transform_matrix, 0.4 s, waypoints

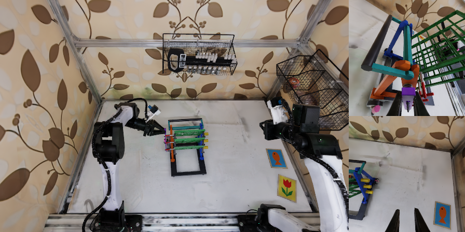R 299 -293 320, 76 14 -64, 18 -98 0, 19. L 385 123 153, -14 -95 -30, -86 -4 51, 15. Camera -130 63 898, 63 0 -77, 0 -100 0
right matrix: 0.630 0.178 0.756 0.299 0.113 -0.984 0.138 -0.293 0.768 -0.002 -0.640 0.320; gripper: 0.019
left matrix: 0.490 -0.861 -0.135 0.385 -0.323 -0.036 -0.946 0.123 0.810 0.507 -0.296 0.153; gripper: 0.015

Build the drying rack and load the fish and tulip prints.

right matrix: 0.629 0.178 0.756 0.299 0.112 -0.984 0.138 -0.293 0.769 -0.002 -0.639 0.321
left matrix: 0.497 -0.857 -0.137 0.382 -0.322 -0.035 -0.946 0.122 0.806 0.514 -0.293 0.145; gripper: 0.000
